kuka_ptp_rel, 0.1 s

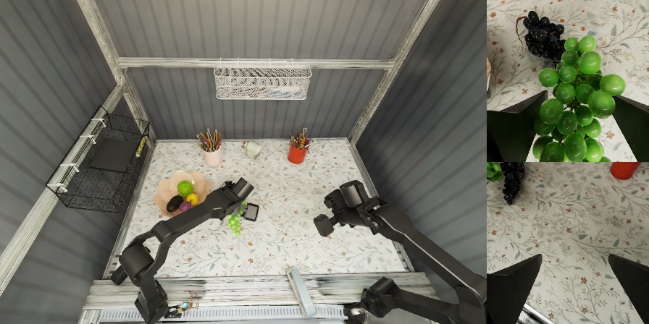R joints -29 67 57 -49 -1 -2, 259 -230 169, 45 27 -85, 50 -86 0, 86. L joints 9 103 78 -42 -11 -26, 322 96 100, 41 -13 -90, -29 -96 0, 69. Camera -68 75 882, 63 -1 -78, -2 -100 0

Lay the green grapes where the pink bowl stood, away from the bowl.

L: PTP_REL {A1 -0.73, A2 6.19, A3 8.03, A4 -2.18, A5 -0.47, A6 -1.28}
L: GRIP(64.1)
